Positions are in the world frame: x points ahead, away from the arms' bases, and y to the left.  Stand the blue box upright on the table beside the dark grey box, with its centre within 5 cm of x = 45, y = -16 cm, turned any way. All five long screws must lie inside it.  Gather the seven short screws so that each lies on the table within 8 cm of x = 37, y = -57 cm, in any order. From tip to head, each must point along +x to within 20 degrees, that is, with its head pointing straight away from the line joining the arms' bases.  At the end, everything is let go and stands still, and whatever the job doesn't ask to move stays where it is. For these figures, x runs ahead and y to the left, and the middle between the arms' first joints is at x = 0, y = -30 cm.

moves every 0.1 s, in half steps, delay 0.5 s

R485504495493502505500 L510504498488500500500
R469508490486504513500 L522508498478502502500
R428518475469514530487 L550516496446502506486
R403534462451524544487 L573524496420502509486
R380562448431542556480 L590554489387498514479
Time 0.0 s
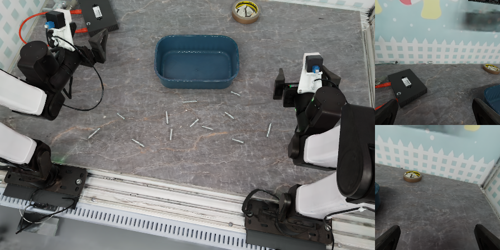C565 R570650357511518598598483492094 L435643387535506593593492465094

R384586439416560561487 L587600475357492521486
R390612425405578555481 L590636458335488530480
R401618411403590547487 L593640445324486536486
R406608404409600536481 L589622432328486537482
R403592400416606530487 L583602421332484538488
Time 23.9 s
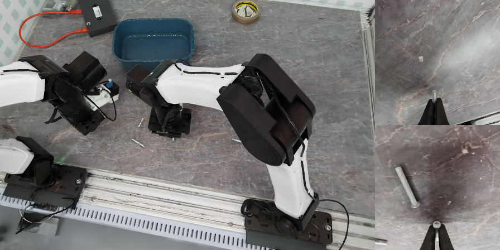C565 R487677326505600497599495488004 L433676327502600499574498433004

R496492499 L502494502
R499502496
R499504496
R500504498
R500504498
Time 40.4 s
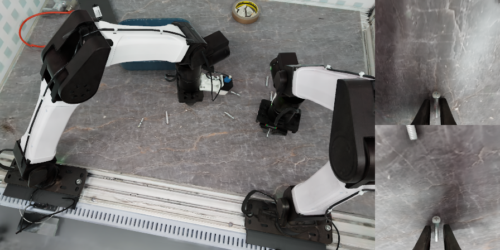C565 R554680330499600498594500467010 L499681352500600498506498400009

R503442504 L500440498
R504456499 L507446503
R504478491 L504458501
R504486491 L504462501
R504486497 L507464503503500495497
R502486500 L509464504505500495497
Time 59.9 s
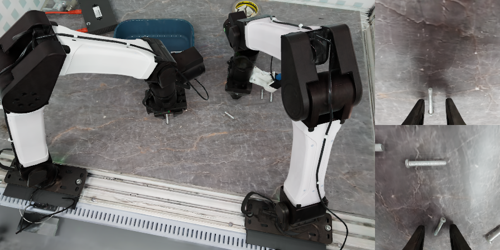C565 R535679361501600499482499402029 L486679339503600500599497512025

R502504500500498500479 L496504501500500502486
R502504500500498500479 L496504501500500502486
R503504495498500500494 L496504501
R503504493 L496504501
R501504494 L496504501
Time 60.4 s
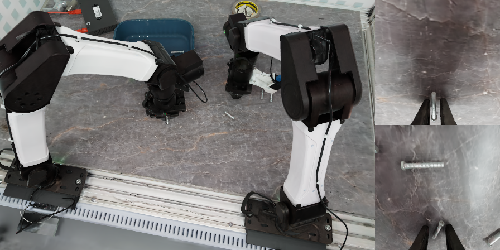C565 R535680360501600499482499402021 L484681338502600499599499511015

R500504492 L496504501
R500492492 L496492499
R501480494 L496482499
R500460492 L496460499
R500440492 L496440501
R499440496 L503442504
R496442509 L505450505
R495450515509500502498 L503460504503500495497
R497456515509500502498 L505464503503500493497
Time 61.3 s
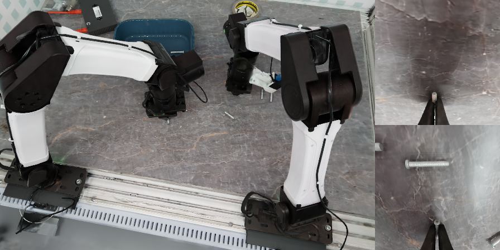C565 R535680361501600500483500401003 L484681338501600499599499511004

R495456517509500502498 L509464504505500493497
R496456519511500502498 L509464504504500491497
R496462519511500502498 L509466506504500491497
R498476511507500503498 L509476506503500493497
R500494502 L507490503
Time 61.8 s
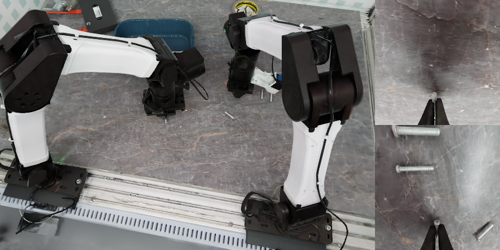C565 R536678358502600494483495402003 L483679337498600497599503511004

hold
R498504500 L498504498
R498504500 L498504498
R498504500 L500504498
R498504500 L500504498
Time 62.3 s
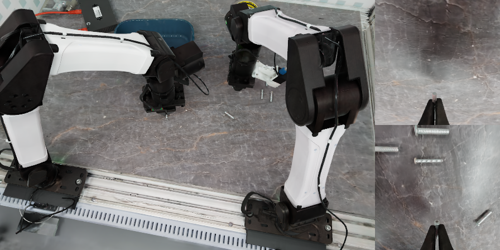C565 R535672360501600499483499401003 L484674338501600499599499511004

L500504498
R500504500 L500504498
L500504498
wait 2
R508504498500488498498 L496488513
R518504499500478498498 L491472526502502500497
R542504494500444498498 L482436567506508497497
R565504490500416498498 L473404603509512494497
R584502484500386500498 L463394635513518493497
R591494485502366500498 L452400644513524495497
R592488491507352503498 L444440643514530499497
R590490491507346503498 L444480641513532502497
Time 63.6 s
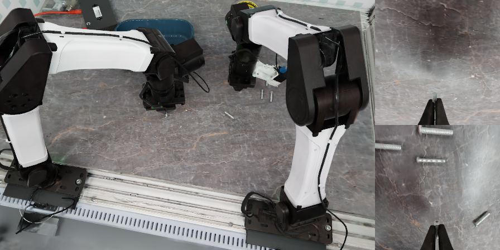C565 R536672360500600499491499400003 L484672340501600499600499509004

R586500490506350501498 L448542632509532506497
R579510489506354501498 L457576626509530504497
R558520493506382501498 L475600603510526500497
R540524498506408501498 L494608585513522495497
R519526504506442501498 L506590554511516494497
